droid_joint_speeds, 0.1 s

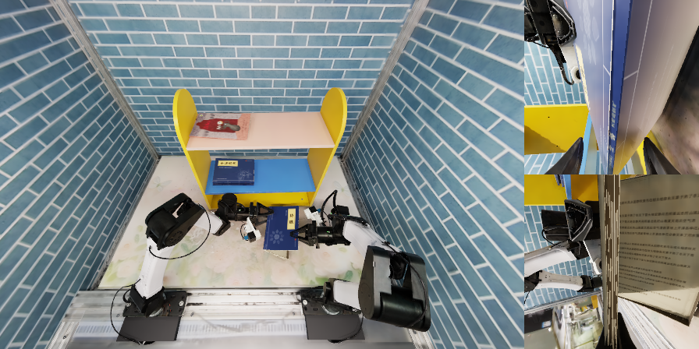R joints -12 79 34 -50 -70 -4, 203 -187 131, 16 93 -35, -7 -34 -94, 2. L joints -38 129 55 65 51 96, 301 -100 95, 0 -100 -10, -1 10 -99, 57. Camera -57 -58 801, 64 -1 -77, -1 -100 1

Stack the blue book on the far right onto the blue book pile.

[0.00, 0.00, 0.00, 0.01, -0.02, 0.00, 1.00, 0.01, 0.00, -0.01, -0.02, 0.01, 0.03, 0.78]
